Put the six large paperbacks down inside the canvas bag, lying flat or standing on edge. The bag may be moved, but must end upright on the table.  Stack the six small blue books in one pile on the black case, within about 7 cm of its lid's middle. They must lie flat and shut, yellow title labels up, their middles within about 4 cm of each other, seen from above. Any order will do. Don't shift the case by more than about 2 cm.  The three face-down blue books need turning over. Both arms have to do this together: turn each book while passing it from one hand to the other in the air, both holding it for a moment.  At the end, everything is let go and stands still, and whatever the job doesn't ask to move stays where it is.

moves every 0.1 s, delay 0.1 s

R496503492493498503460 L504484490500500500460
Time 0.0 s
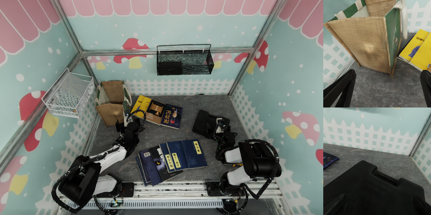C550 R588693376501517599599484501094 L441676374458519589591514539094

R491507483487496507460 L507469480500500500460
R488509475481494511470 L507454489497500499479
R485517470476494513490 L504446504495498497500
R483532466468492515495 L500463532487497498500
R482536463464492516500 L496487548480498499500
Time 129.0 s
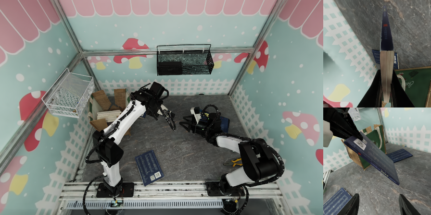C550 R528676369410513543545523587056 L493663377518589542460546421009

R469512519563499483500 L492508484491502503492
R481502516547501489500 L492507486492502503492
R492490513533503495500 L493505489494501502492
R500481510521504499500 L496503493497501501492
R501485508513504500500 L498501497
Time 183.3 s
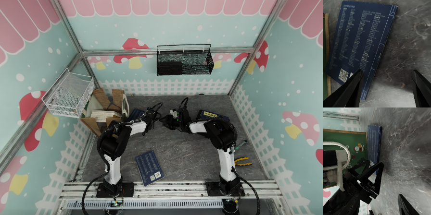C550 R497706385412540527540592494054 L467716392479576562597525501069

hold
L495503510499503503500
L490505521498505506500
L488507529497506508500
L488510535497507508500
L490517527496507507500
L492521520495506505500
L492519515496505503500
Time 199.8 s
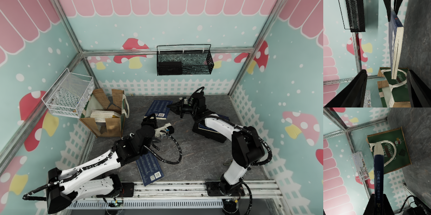C550 R507659382407521530512595470009 L489649353521526594510595471057

L513516522500504499500
L513510522501504498500
L513508522502504499500
L511505515502504499460
L509501508502504499460
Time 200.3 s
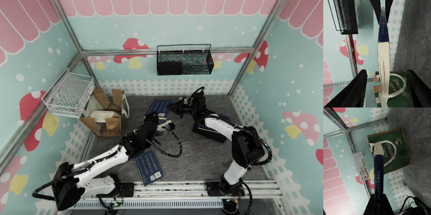C550 R507659382407521530511595470009 L491655362521528594510595469048

L506498503502504499461
L505498503502503499482
L504501502501502500492
L504501501501502500492
L504501501501502500492
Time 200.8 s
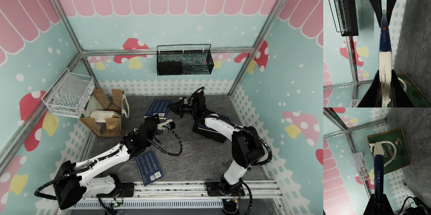C550 R507659382407521530512595470009 L492655363522527594511595470009

L504501501
L503501501
L503502500
R499502499 L502502499
R499501498499499500536 L502502499
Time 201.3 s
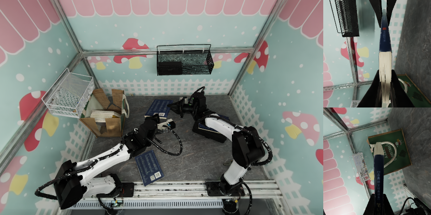C550 R508658383407521531511595471009 L492655364523527594511595470009

R499502498499499500536 L501502499
R499502498499499500526
R500504499 L498496500
R500505500 L497494501
R500505500 L496494501
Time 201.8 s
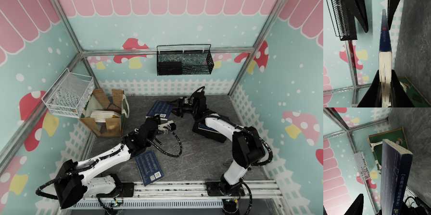C550 R507657382407520530511595470044 L494657363526528592509595469009

R516502495 L489496503
R532499490 L483497504500498499492
R542501484507499496513 L485502507492502505492
R547506483515499493513 L490505509483507510492
R534519484528497487507 L498509508475512515492
R522531485538496482500 L505512506470515517492
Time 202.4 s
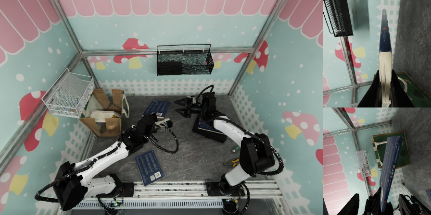C550 R518653379407518532511597478056 L489657366523533591507593464009

R515536488546495478500 L506523502466517520492
R515534491552496477500 L504532498463517522492
R515527494557496478500 L501535494462517523492
R517524495559497478500 L498534491462517522492
R518522497561498478500 L496531489462517522492
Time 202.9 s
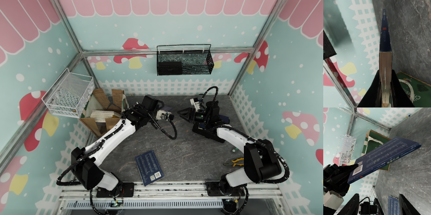C550 R525664372409520535532588534056 L492658375525568569481573434009

R517521497561498478500 L494529487461517522492
R513520499562498478500 L493524482470513517492
R509519500562498478500 L490521475477509511492
R497520506562499479500 L487517470483505508492
R486525512560499479500 L490509476488503505492
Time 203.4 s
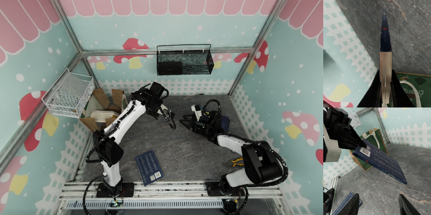C550 R528671369410512542543534583056 L493664377518589542460546421009

R476528517558500480500 L493504484492502503492
R471526517558500481500 L495504487493502502492
R483516514543502487500 L496504489494502501492
R494505512529504492500 L496504492496501501492
R502496509517505497500 L497504495497500501492
